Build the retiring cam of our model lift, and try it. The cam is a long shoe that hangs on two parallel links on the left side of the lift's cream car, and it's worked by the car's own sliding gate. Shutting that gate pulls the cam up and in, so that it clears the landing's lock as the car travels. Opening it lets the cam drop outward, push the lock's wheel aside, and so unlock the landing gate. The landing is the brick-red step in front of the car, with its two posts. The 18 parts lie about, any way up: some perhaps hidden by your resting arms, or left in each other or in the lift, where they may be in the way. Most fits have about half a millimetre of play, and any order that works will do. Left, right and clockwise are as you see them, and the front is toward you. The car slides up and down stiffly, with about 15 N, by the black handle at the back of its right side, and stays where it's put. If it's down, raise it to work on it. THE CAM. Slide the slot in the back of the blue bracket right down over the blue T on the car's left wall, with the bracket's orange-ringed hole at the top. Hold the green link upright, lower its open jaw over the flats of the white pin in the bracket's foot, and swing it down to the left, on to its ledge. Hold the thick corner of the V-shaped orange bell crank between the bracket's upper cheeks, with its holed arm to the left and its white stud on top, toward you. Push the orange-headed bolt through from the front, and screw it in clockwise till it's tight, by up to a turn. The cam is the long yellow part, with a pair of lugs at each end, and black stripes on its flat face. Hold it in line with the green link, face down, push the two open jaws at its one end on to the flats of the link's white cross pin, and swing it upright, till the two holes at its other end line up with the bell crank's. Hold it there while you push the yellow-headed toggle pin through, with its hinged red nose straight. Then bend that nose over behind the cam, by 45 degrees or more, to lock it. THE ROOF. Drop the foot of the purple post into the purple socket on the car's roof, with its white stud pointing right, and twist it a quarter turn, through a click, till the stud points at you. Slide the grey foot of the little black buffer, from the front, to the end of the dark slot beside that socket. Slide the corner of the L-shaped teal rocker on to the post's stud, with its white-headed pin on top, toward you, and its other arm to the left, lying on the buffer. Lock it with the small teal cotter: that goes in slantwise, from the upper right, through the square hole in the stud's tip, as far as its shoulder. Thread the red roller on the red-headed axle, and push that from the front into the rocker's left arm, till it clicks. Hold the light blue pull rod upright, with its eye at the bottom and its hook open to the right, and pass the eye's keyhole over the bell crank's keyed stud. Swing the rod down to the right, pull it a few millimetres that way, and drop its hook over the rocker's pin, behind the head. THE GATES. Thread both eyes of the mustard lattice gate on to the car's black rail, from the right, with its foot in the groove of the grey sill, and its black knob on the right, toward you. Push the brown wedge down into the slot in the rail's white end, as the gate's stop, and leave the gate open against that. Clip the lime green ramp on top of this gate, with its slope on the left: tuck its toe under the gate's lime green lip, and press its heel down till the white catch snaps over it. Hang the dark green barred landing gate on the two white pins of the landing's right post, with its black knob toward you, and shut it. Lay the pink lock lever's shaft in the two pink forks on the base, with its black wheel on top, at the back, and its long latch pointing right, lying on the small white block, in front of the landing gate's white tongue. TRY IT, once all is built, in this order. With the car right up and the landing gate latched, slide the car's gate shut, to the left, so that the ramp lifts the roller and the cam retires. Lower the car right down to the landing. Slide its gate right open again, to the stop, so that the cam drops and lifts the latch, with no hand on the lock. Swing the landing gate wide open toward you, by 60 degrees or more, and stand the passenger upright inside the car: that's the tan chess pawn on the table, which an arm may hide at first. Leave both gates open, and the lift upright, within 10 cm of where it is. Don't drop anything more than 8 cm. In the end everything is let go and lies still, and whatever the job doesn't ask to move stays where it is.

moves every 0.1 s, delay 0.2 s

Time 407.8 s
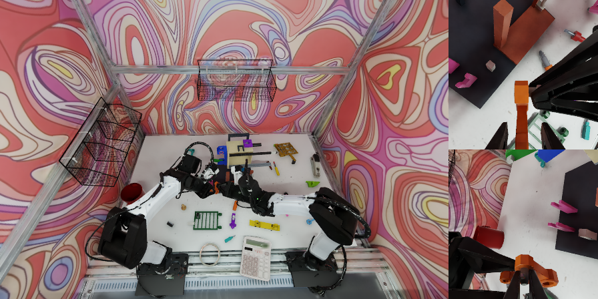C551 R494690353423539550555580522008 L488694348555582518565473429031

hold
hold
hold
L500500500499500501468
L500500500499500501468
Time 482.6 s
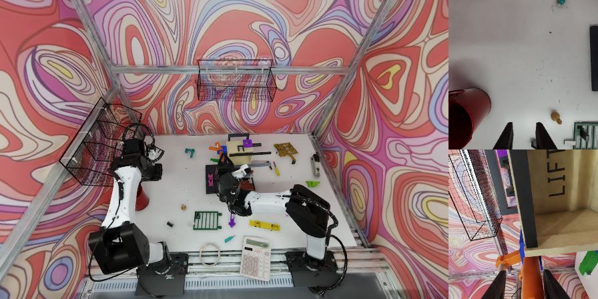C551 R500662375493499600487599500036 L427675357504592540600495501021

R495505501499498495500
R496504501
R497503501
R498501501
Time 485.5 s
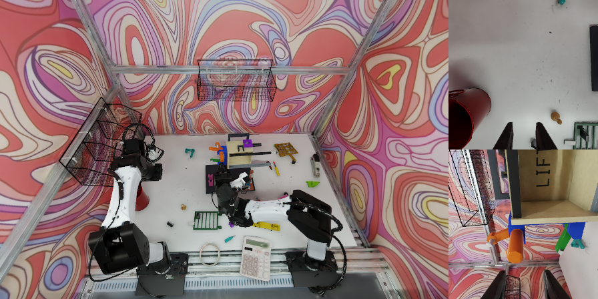C551 R499666364491502600496600498036 L427675357504592540600495501021

R504493497501501503500
R501498498
R500502499
R500502500
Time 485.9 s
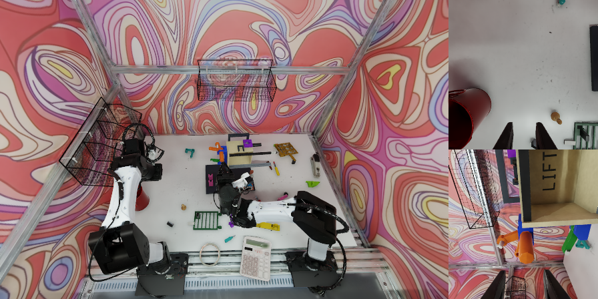C551 R501663363492500600493600499036 L427675357504592540600495501021

R499502500
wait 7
L510499503501504500500
L521497505502507500500
L533495510504513501500
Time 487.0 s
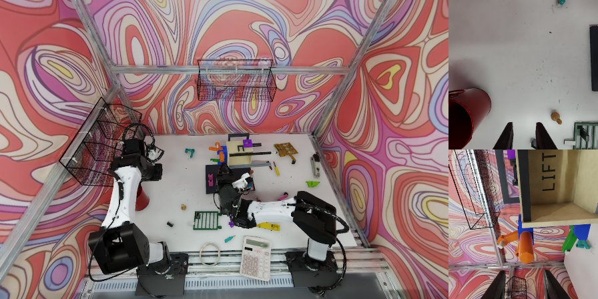C551 R501663363492500600493600499036 L428675358504592540600495501021

L539492513506516501500
L531491513506513501500
L531489514507514501500
L533488517508516501500
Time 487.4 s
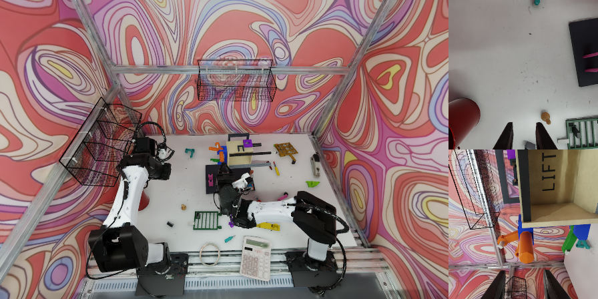C551 R501663363492500600493600499036 L440675360510591541599496485021

L531488517508515501500
L534489518508517501500
L536488518508518501500
L533488517508516501500
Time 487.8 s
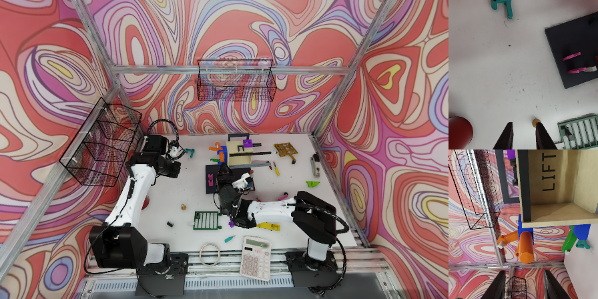C551 R501663363492500600493600499036 L449673363515589543596498471021

L532488516508516500500
L528489515507514500500
L528489515507514500500
L526490514507512500500
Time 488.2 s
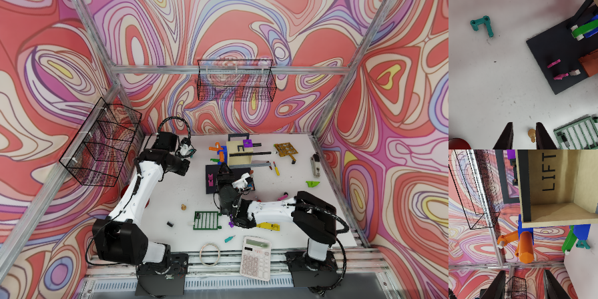C551 R501663363492500600493600499036 L459671366521587545590501456021

L518492510505509500500
L515492509505508499500
L513492509505507499500
L513493509504507499500
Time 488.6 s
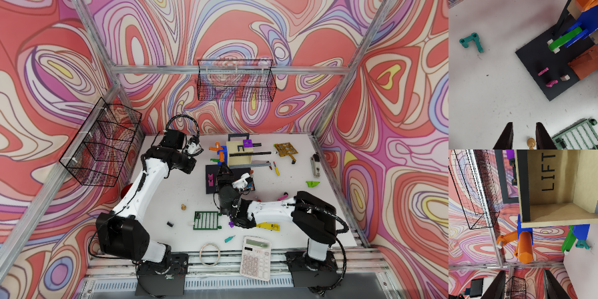C551 R500664363492500600493600499036 L465669369524586545585503448021

L514493509504507499500
L514493509504507499500
L514493508504506499500
L513493507504506499500
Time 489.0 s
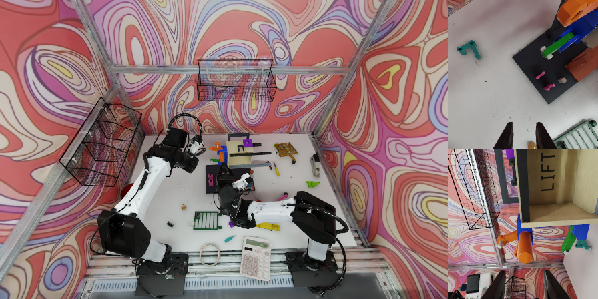C551 R500664363492500600493600499036 L468669370526585545583504444021

L510493507504505499500
L507494506504504499500
L505494506503503499500
L505495505503503499500
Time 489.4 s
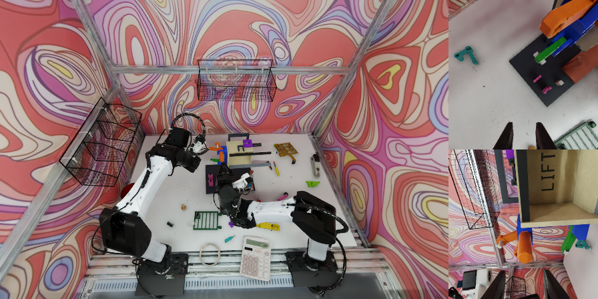C551 R500664363492500600493600499036 L470668370528585545581505441021

L505495505503502499500
L505495505502502498500
L504496504502502499500
L503497504
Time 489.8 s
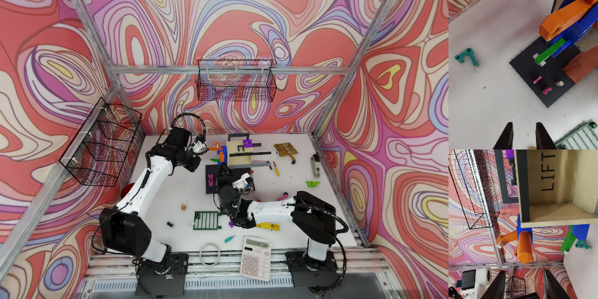C551 R500664363492500600493600499036 L471668371528584546580506440021

L501498502
hold
hold
hold
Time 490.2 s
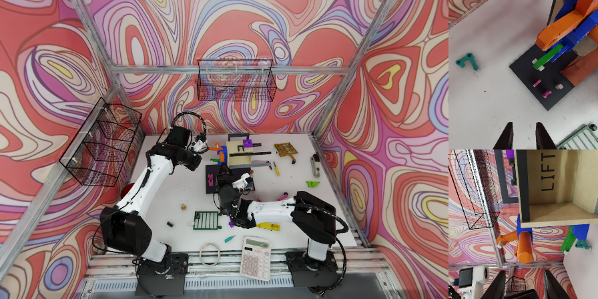C551 R500664363492500600493600499036 L472667372529583547579506439021

hold
R509500500498497496500 L500501499500500500519
R518501500496495492500 L500501499500500500519
R528502500494492488500 L510502494499505499511
R535498499493491487500 L521503489497511499500
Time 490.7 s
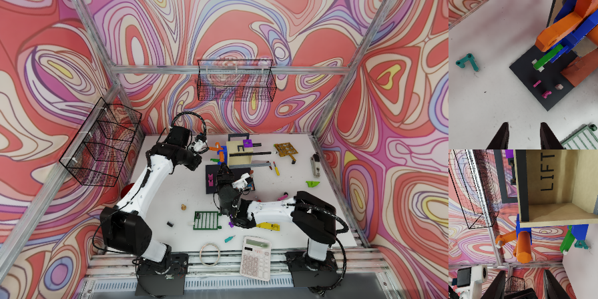C551 R501666362490502599497600497036 L472667372529583547579506439039

R541496500492490485500 L532505482496517498500
R542501499490488482500 L537508477494520498500
R543508498489486478500 L536510473492521499500
R543512497488485475500 L534511471491521499500
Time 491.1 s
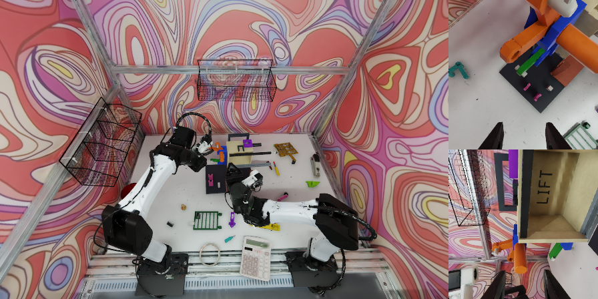C551 R512663363482511598509599490036 L480668369537583541570504429039

R542515495488484474500 L531513471490520500500
R541517493488483473500 L528515469489520500500
R542518492487483473500 L525517470488518501500
R542519491487483473500 L523518470488517502500
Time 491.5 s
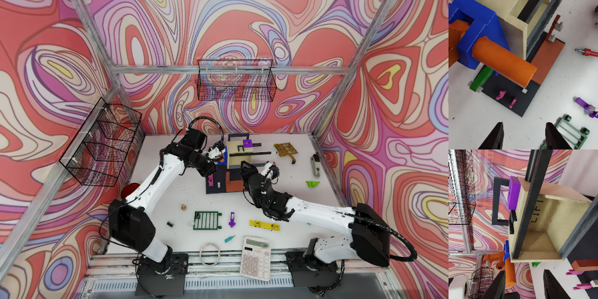C551 R526663364475525593529594483036 L492671362545585526553498415039

R542520490487482473500 L520519470488516502500
R541519490487482473500 L518520470487515503500
R540515489487481474500 L515521471487514503500
R539509489488481476500 L513521472487514504500
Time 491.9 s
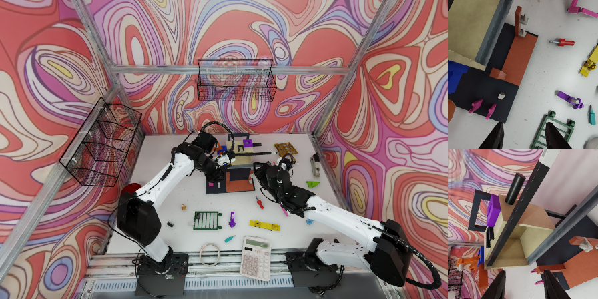C551 R541668364472544585553581476036 L500676355547588510538490408039

R539504489490481477500 L512524471486514504500
R539504488490480477500 L512526470486514505500
R538504488490480478500 L513530467486513505500
R537504488490481479500 L513533466486513506500
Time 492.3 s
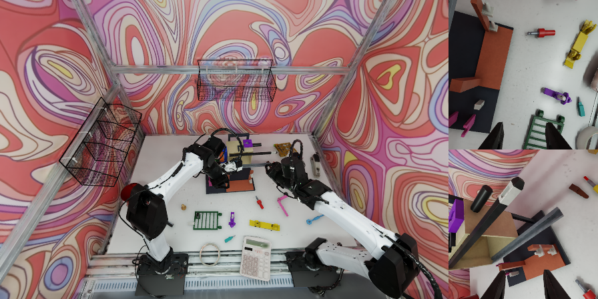C551 R555671364474561575573563474036 L506684348544590494525482405039

R525504489493484483500 L508526471489510505500
R526507489492484483500 L506530471490510505500
R532509490490484481500 L506534470491510506500
R525504493493487485500 L503529474492507505500
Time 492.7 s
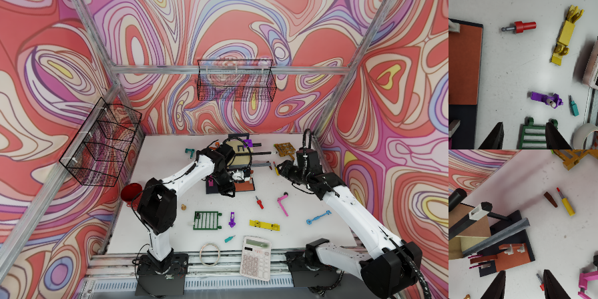C551 R565672363476572565586547479036 L512691342539590483514476404039

R528503494493487485500 L508532474495508505500
R530505491492486483500 L511532475499508504500
R525503493494488487500 L508527479500506503500
R532503493493488484500 L511528479503507504500
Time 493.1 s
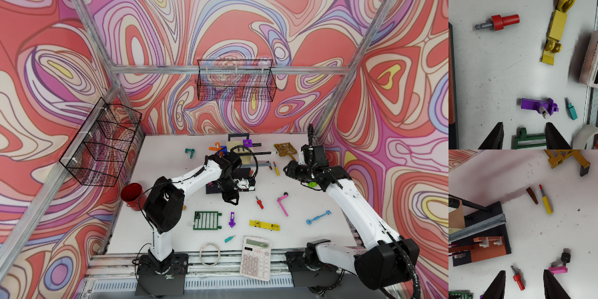C551 R575673362481581556593532485036 L517699336536591478505474403039

R535504492492486482500 L513527483507506505500
R539503494491485481500 L518526483510507506500
R540504493491486481500 L521525481510507506500
R527503492493489486500 L511520487507503506500
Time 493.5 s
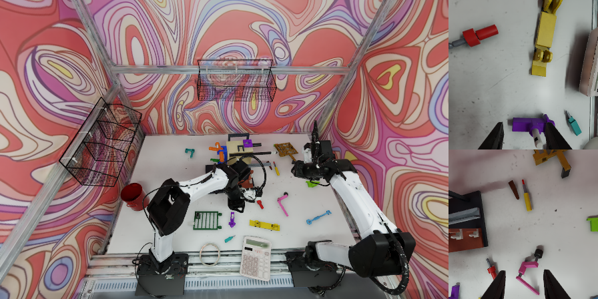C551 R585675362489587547598517492036 L524704329534592480494481402039

R514501492496492491500 L506518491506501507500
R506499493498495495500 L504516492506501507500
R505498495500497497500 L504516491506501508500
R504497497 L503514491505501507500
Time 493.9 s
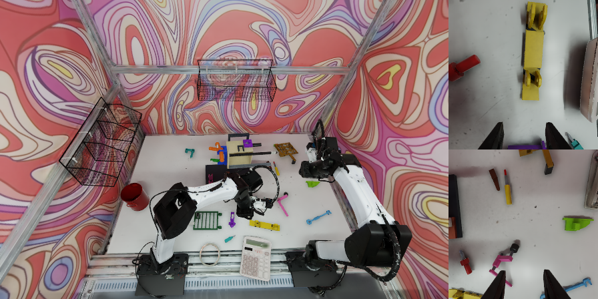C551 R591676361494591541600506500036 L531707325532594486487490401039

R504497498 L502510493504500506500
R503497498 L502507497504499505500
R503497498 L501506498504499505500
R502497498 L502506498504499504500
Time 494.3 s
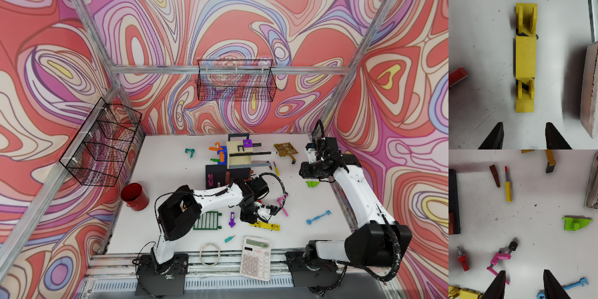C551 R591676361494591541600505502036 L534709321529595489482494402039

R501497498 L501507497503499504500
R500497499 L500507497503499505500
L500507498503499505500
L498506499502498504500
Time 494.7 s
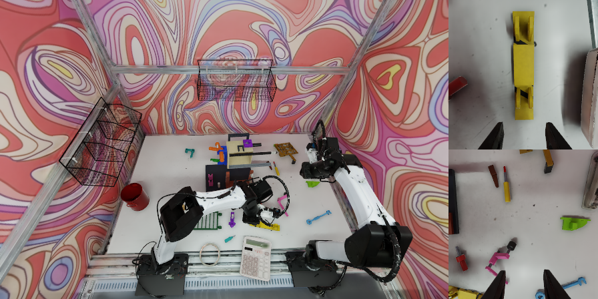C551 R592676360495591541600505502036 L537710320528596491480497402039

L496505501501497504500
L494505502501497504500
L493505502500497504500
L493505501500497504500
